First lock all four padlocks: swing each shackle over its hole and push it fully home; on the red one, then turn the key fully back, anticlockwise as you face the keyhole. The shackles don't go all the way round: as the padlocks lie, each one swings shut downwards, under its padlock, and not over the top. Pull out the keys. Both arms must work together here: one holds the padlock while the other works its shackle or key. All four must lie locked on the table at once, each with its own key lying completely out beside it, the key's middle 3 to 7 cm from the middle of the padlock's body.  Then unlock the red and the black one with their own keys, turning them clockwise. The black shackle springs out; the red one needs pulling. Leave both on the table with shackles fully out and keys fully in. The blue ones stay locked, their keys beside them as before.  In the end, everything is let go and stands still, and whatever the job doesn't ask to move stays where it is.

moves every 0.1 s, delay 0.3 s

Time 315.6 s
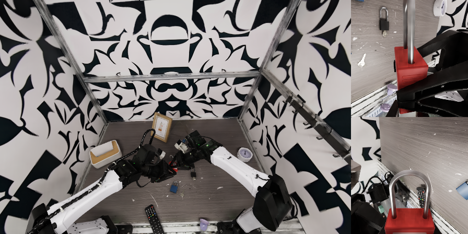C546 R495669329423564491562577513038 L497662318577562514561421511020

L499500500500499500514
L499500501500499500514
L499499500500500500509
L500496501
L500496501
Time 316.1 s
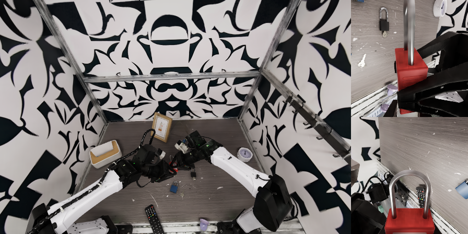C546 R495670328424564491563577513038 L497663318577562515561421511029

L500496501
L501496501
L500496501
L496492500
L491489499
L481481499
L473475498
R502503500 L474477511
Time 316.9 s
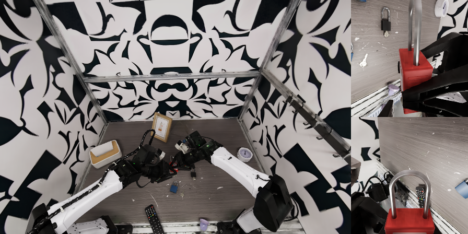C546 R495669328423563492562577513038 L496662318577562515561421511033

R503503501 L480483521
R502502507 L489493520496506500500
R501499513505502500490 L502510511492511501500
R500499513505502500490 L510517504490512500500
